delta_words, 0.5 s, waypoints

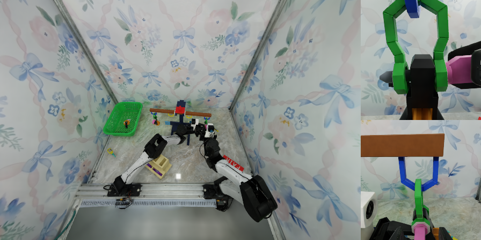R 177 653 462, 4 -3 100, 100 1 -4, 35. L 194 706 498, 93 -37 -4, -4 1 -100, 21. Camera 898, 0 78 63, 100 0 0

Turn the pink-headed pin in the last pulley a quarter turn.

R down 6 near 2 tipnear 2 close 1 L right 0 tipaway 0 close 10
